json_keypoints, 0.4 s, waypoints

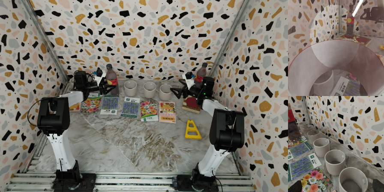R 485 -225 228, 62 76 -19, 77 -63 -3, 95. L 505 165 210, 39 -91 -12, -92 -40 1, 60. Camera -138 -24 875, 63 -1 -77, 1 -100 2
{"right": {"points": [411.2, -316.3, 250.2, 440.9, -188.4, 229.5, 529.5, -260.8, 225.9]}, "left": {"points": [457.2, 274.2, 224.8, 467.7, 148.9, 210.9, 541.4, 180.9, 210.1]}}

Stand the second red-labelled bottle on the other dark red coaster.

{"right": {"points": [422.0, -238.5, 273.8, 406.3, -107.7, 255.4, 514.7, -145.4, 253.2]}, "left": {"points": [457.8, 174.4, 220.4, 448.0, 52.2, 206.8, 504.9, 61.3, 205.6]}}
